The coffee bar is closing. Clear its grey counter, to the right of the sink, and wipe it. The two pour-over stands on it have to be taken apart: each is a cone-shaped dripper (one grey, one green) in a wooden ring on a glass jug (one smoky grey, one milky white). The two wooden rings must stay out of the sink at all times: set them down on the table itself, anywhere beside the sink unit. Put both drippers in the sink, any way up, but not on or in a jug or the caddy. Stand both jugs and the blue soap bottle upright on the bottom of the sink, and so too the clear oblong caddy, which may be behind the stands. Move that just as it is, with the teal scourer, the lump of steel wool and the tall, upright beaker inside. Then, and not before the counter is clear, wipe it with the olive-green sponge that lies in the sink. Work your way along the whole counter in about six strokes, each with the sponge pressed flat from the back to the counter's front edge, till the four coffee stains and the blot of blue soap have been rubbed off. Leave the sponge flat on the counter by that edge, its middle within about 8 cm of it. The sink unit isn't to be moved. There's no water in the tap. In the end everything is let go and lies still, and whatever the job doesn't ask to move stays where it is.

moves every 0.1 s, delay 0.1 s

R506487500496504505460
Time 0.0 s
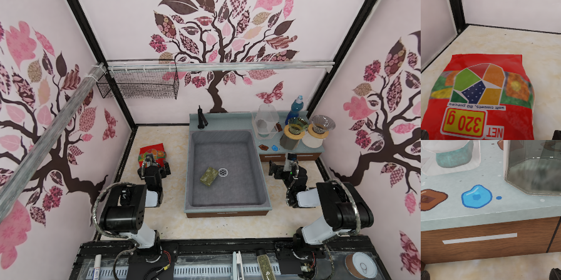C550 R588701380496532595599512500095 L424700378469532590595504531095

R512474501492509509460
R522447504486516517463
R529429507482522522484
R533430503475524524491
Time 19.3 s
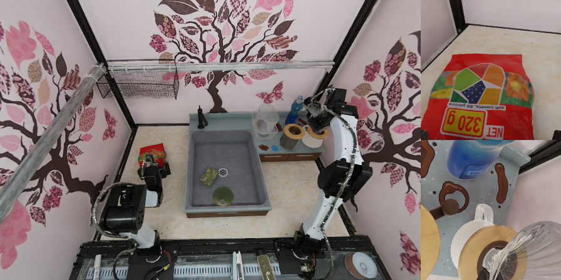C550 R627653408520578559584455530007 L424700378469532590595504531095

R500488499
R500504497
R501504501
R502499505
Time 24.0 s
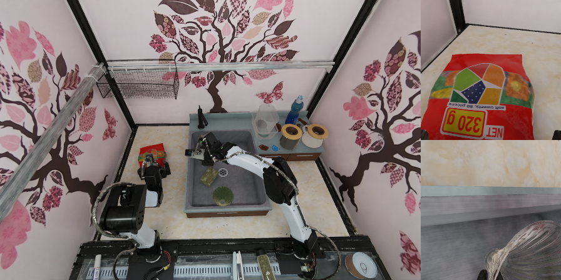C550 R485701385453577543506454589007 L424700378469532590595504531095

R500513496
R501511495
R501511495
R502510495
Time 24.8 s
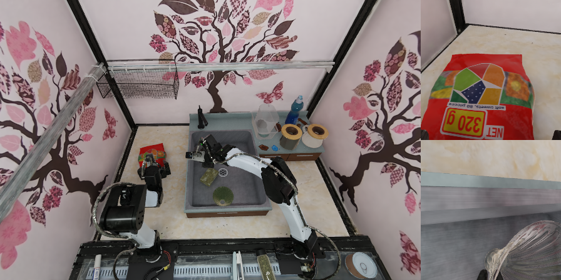C550 R485704385453578542505455589007 L424700378469532590595504531095

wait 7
R500501499499500500526
R500501499499500500526
R500501499499500500520
R501502499
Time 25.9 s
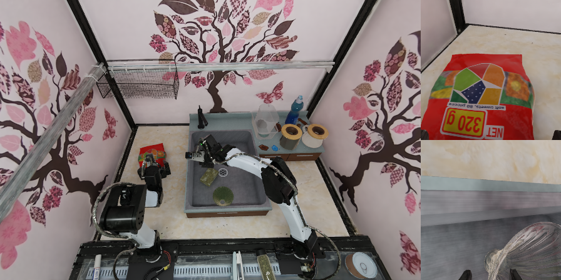C550 R485703385452577542504455589031 L424700378469532590595504531095

R501502499
R501502500
R507491495
R513480490
R519469485499502499500
R524454483500503500500
R536438489500512505500
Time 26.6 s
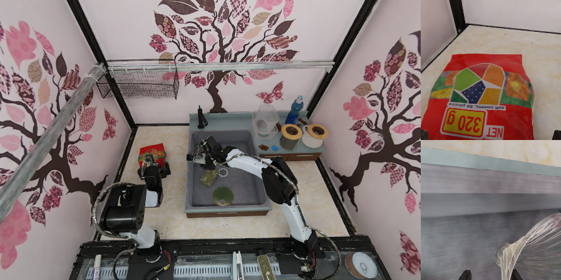C550 R488704381455580539503458591031 L424700378469532590595504531095

R549433495499521507500
R567437501496530508500
R579442507494537509500
R588448510493540509500
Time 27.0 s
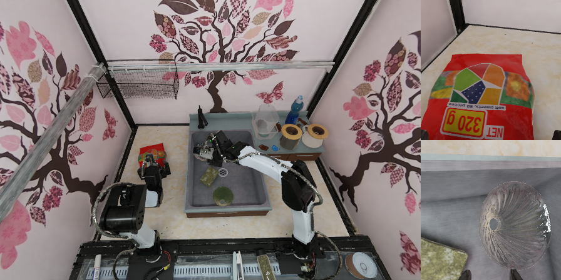C550 R502686380457577546525461589031 L424700378469532590595504531095

R590451508492541509500
R590455507492541509500
R590459506491541509500
R591464505491540508500
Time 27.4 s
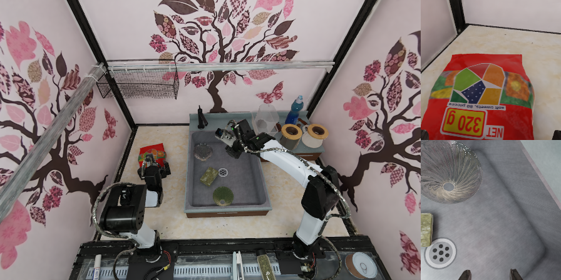C550 R527673385470578555561471574031 L424700378469532590595504531095

R591465506491540509500
R590461507493539509500
R589457508494539510500
R588457507495538509500
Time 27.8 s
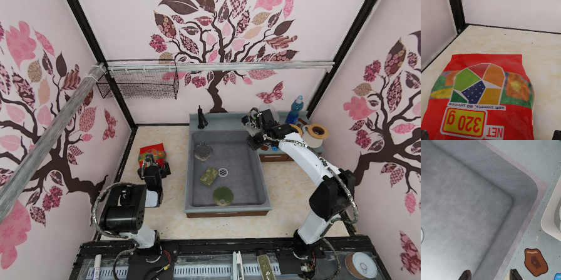C550 R555667391486582555587484546031 L424700378469532590595504531095

R587460507494538509500
R584470507492537509500
R582482508489536509500
R568491503488530508500
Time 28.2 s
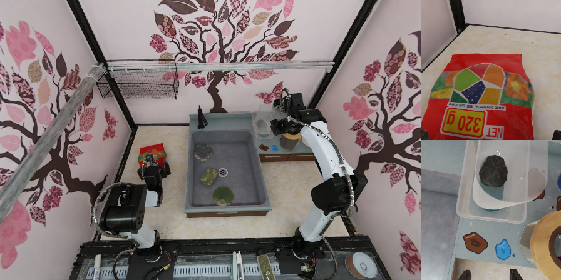C550 R582654399500582557599494510031 L424700378469532590595504531095

R554493498489525507500
R530496490492516505500
R512497486494509503500
R503498485495504502500
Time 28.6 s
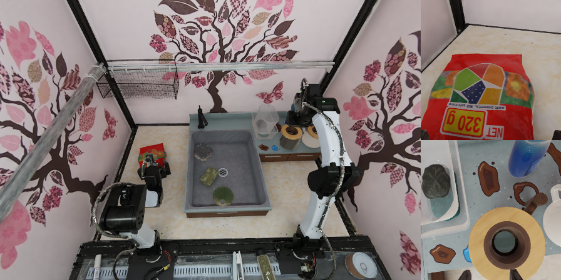C550 R596653401506586550599499489031 L424700378469532590595504531095

R503496489497502501500
R503494492
R503494494
R503495495
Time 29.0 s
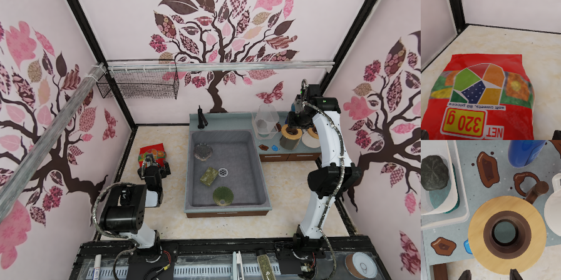C550 R596653399506587548599500489031 L424700378469532590595504531095

R502496497
R502499498
hold
hold
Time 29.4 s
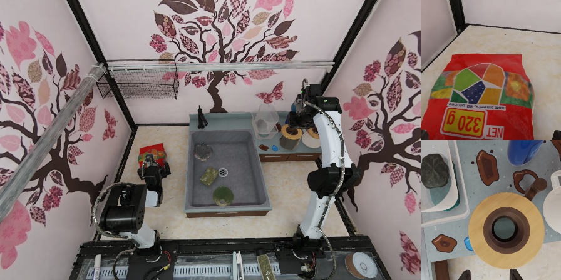C550 R596653399506588548599500488031 L424700378469532590595504531095

hold
hold
R496509505501499500522
R492520510501498500522
R490533517501498500512
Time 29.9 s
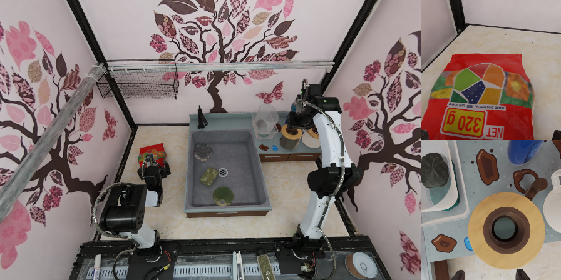C550 R596656399506589546599500488053 L424700378469532590595504531095

R491534523503497500500
R492523525507498500500
R494516525508498500500
R496514521507498499500
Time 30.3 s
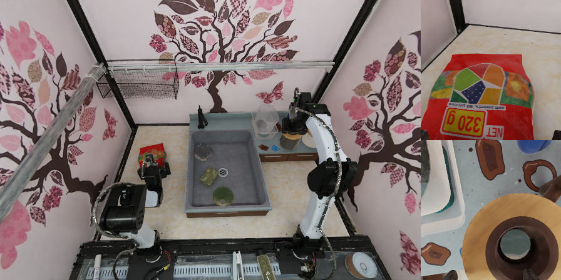C550 R595668403505590544599500489053 L424700378469532590595504531095

R496513519505498499500
R496511514503498499500
R495508510
R495508507
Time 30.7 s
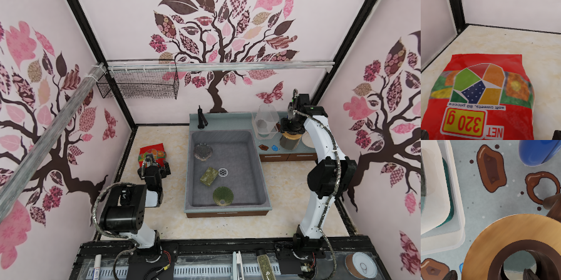C550 R595669407505588548599500489053 L424700378469532590595504531095

R495508505
R495508505
R495508504
R496508503
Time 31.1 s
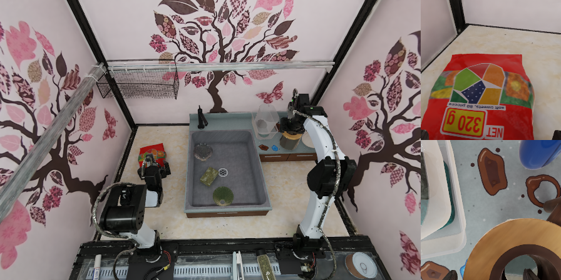C550 R594670408505587549599500490053 L424700378469532590595504531095

R498506502
R500503501
hold
hold
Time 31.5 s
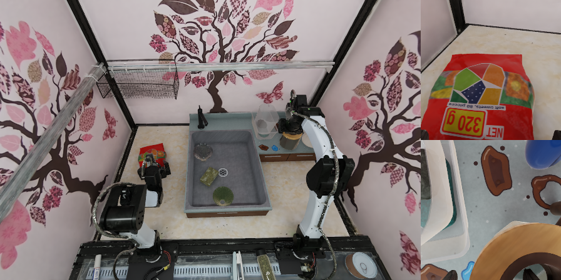C550 R593671408505588548600500491053 L424700378469532590595504531095

hold
hold
R501499499500501500460
R500499499500501500460
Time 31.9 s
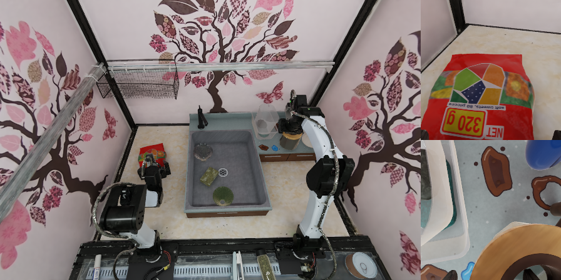C550 R593671408505588548600500491036 L424700378469532590595504531095

R500499499500501500464
R500500499500500501469
R500500499500500501469
R500500499500500501469
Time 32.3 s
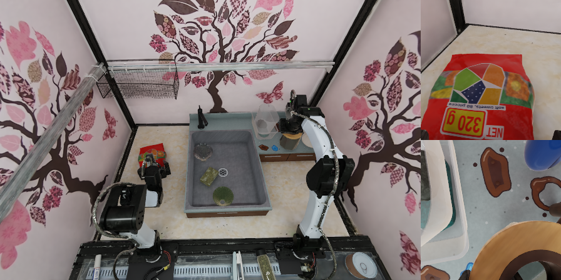C550 R594671409505587548600499491031 L424700378469532590595504531095

R500490499
R500480499
R500470499
R501462500
R501472498
R501487494
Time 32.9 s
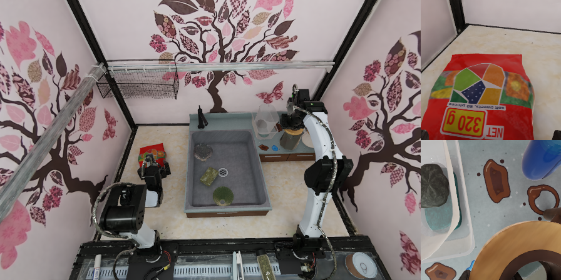C550 R593661410504586551600500491031 L424700378469532590595504531095

R501499493497501500490
R501502496
hold
hold
